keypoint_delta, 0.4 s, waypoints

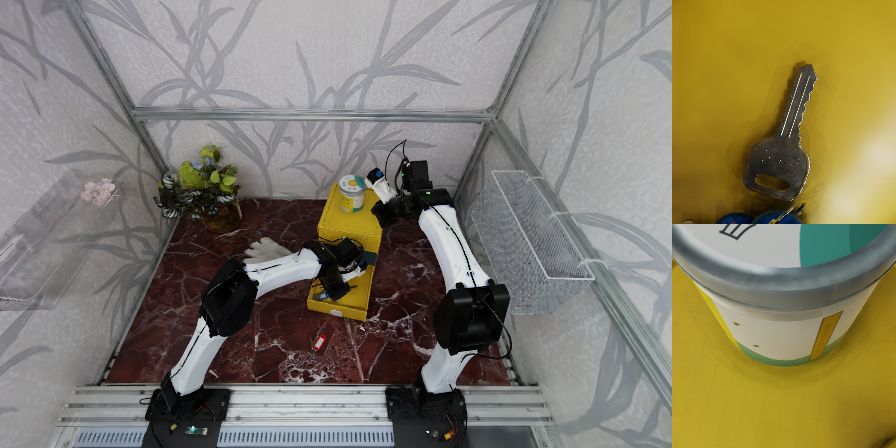R 119 622 565, -47 71 53, 75 -1 67, 0. L 15 858 431, 19 97 11, 50 0 -86, 21. Camera 887, 1 77 64, 100 -1 0

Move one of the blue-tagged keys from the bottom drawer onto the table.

R500500500500500500500500500 L501476500493498521514498485
